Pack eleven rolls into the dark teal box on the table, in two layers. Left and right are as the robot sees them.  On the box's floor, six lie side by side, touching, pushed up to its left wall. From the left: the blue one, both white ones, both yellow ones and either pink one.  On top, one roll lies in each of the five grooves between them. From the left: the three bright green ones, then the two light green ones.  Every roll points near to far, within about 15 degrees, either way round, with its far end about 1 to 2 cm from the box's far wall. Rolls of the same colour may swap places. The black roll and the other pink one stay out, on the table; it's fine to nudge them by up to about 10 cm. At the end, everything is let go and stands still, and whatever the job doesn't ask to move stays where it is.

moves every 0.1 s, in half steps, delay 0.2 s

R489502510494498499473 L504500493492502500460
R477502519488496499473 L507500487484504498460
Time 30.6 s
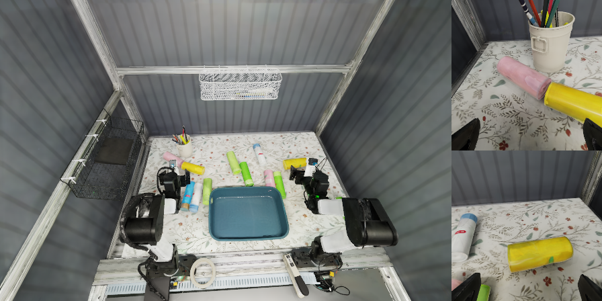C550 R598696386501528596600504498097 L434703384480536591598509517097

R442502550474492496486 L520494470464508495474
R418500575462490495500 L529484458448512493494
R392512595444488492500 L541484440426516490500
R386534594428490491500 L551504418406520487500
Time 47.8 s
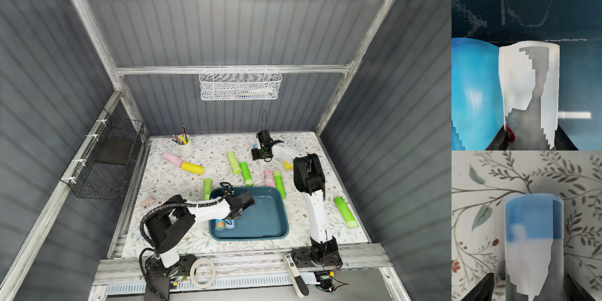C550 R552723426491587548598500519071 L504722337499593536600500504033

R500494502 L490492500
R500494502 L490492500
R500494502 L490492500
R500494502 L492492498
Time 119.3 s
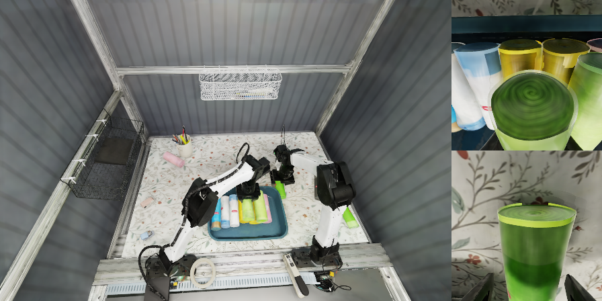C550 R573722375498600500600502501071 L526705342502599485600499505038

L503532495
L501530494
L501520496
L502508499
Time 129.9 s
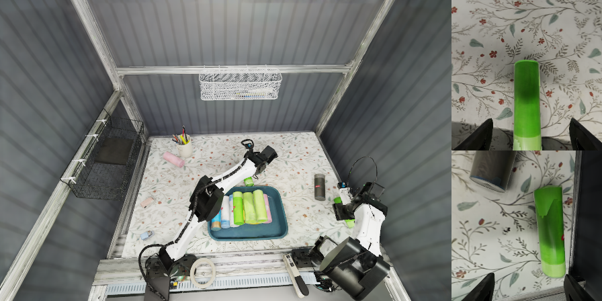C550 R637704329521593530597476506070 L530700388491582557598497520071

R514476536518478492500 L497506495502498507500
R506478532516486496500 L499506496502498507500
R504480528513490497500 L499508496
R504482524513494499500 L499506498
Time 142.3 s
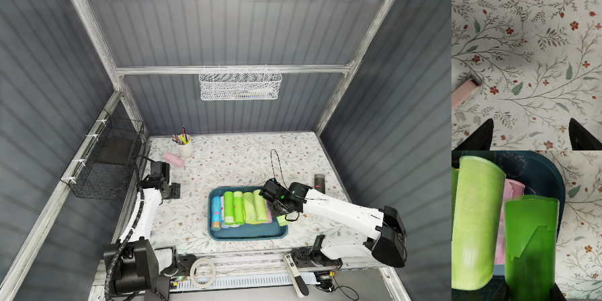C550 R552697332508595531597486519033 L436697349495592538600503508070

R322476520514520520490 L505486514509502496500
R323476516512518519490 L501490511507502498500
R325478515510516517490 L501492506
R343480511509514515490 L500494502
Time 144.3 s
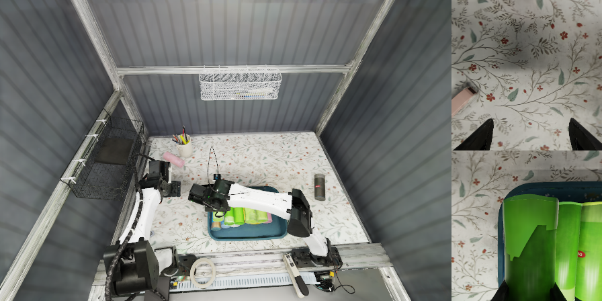C550 R492694335496593536600502505033 L437695351498591542600499506070

hold
R497510503
R496520507
R495548511500498500490
R495574513
R500582510
R498572510
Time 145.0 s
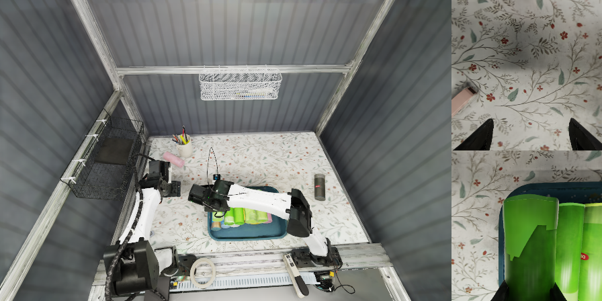C550 R492699335497593537600501505033 L437695351498591542600499506070

R498552510
R500540510
R501528511
R504518509
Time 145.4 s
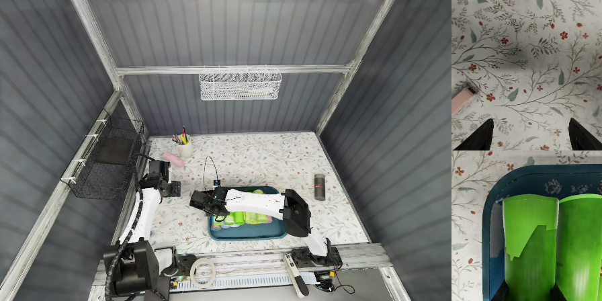C550 R492708335497593536600501505033 L437695351498591542600499506070

R504510509
R504508507
R509508506
R509508506
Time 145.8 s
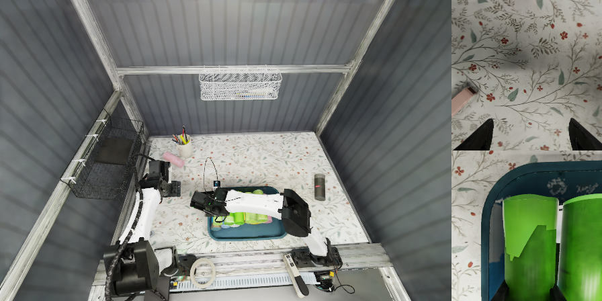C550 R491709336496593537600502505033 L437695351498591542600499506070

R507506504
R504502501
hold
hold
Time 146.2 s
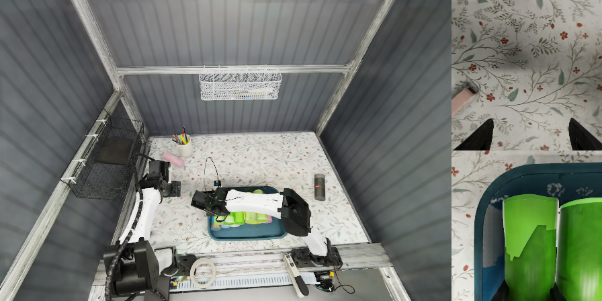C550 R492710337497593537600501506033 L437695351498591542600499506070

R499496498
R499496498
R499496498
R499496498500500500514
R499496498500500500514
R499496498500500500512
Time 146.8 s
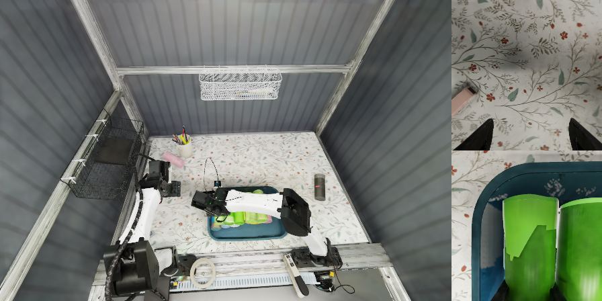C550 R493711336497593537600501506034 L437695351498591542600499506070

R498496500
R498496500
R498496500
R498480500
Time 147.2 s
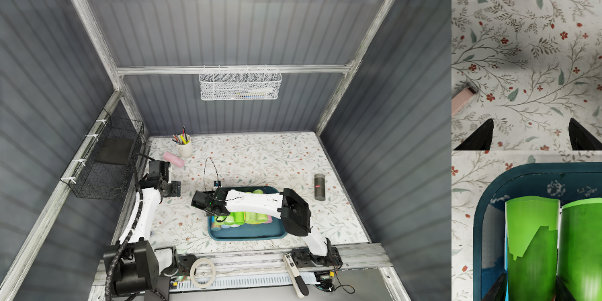C550 R492711337497593537600501506045 L437695351498591542600499506070

R498464501
R503428503
R512398503
R551400509500500498525
R593410515501500496525
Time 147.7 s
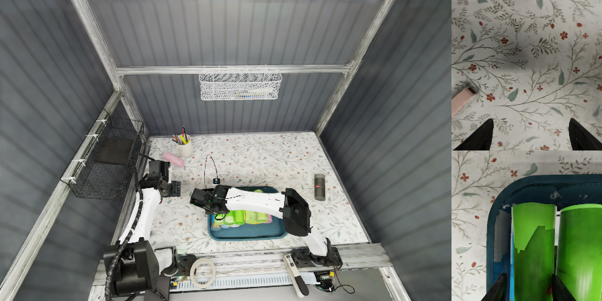C550 R491703337495593537600503506045 L437695351498591542600499506070

R646446526501500494513
R670476536
R675502541
R660508544504494501500
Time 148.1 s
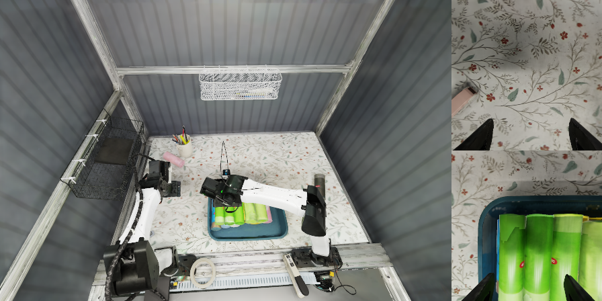C550 R511691340498593538600500504070 L437695351498591542600499506070

R648508545505492505500
R644508544507490506500
R642508543507488506500
R644510544505486503500
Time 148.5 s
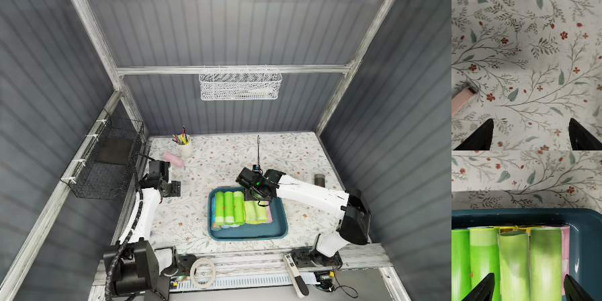C550 R541692347501592538600499500070 L437695351498591542600499506070

R644510544503484503500
R642512543503482503500
R629512538503480503500
R613514534503476503500
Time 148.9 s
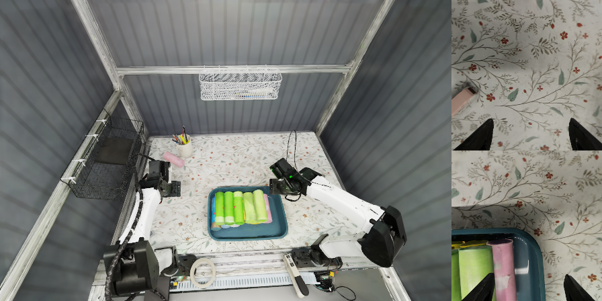C550 R570693355501592540600500496070 L437695351498591542600499506070

R574510526503476503500
R544510521505476503500
R509506513505478503500
R492506508505482505500
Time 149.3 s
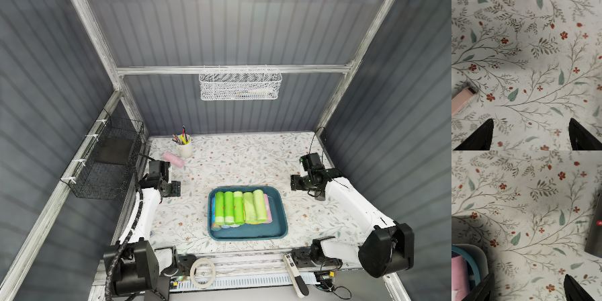C550 R590694359502592540600499498070 L437695351498591542600499506070

R488504507503488505500
R490504506503492505500
R493504504503494505500
R493504504503496505500
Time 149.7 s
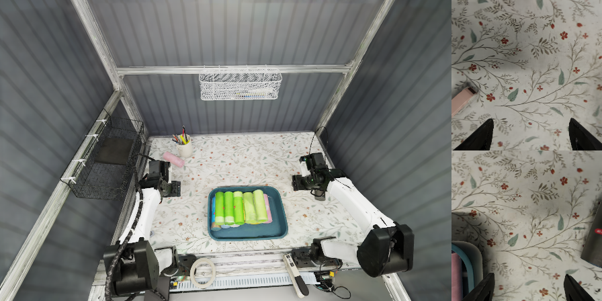C550 R589694359499591540600499505070 L437695351498591542600499506070

R495504505
R495502503
hold
hold
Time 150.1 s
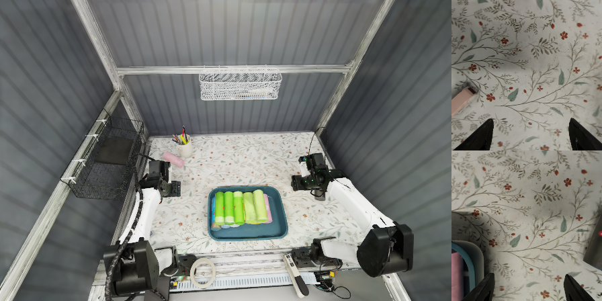C550 R588694360496591541600501506070 L437695351498591542600499506070

hold
hold
hold
hold
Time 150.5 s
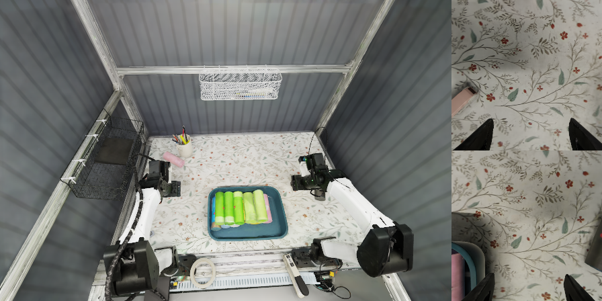C550 R588695360496591542600502506070 L437695351498591542600499506070

hold
hold
hold
hold
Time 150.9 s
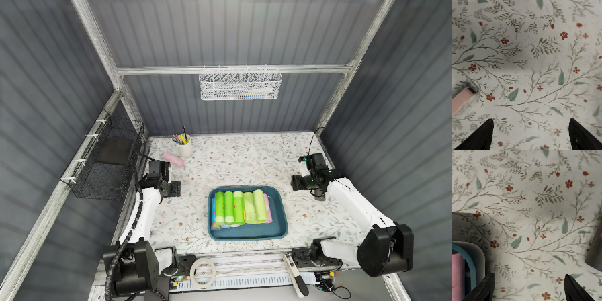C550 R588694360496591542600502506070 L437695351498591542600499506070

hold
hold
hold
hold
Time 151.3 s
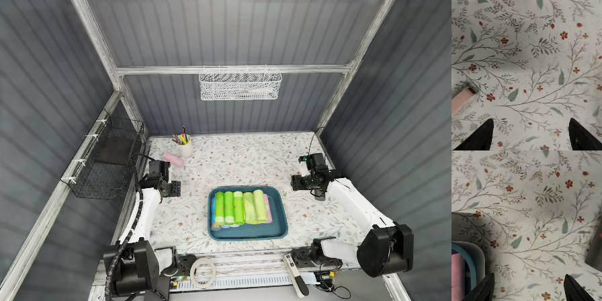C550 R588694360496591542600502506070 L437695351498591542600499506070

done
